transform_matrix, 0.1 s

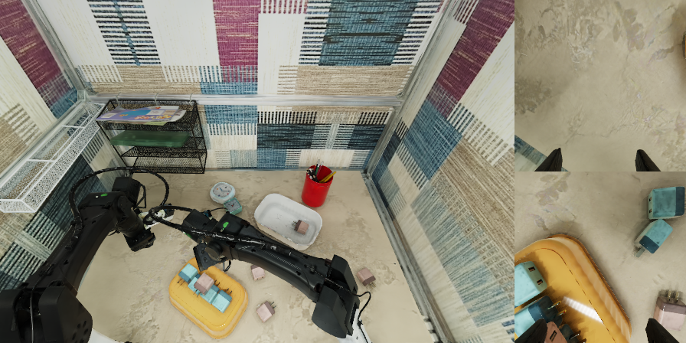R 267 90 152, 28 18 -94, 43 -90 -5, 74. L 328 321 149, 18 2 -98, -80 -58 -16, 57. Camera -44 -18 840, 69 -2 -73, -2 -100 1
right matrix: 0.858 0.428 0.284 0.267 0.389 -0.902 0.185 0.090 0.335 -0.048 -0.941 0.152; gripper: 0.074
left matrix: 0.570 -0.801 0.184 0.328 -0.816 -0.577 0.015 0.321 0.094 -0.159 -0.983 0.149; gripper: 0.057

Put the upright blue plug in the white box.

right matrix: 0.942 0.178 0.285 0.304 0.166 -0.984 0.067 0.068 0.293 -0.016 -0.956 0.126; gripper: 0.075
left matrix: 0.568 -0.802 0.184 0.328 -0.817 -0.576 0.015 0.321 0.094 -0.159 -0.983 0.149; gripper: 0.058
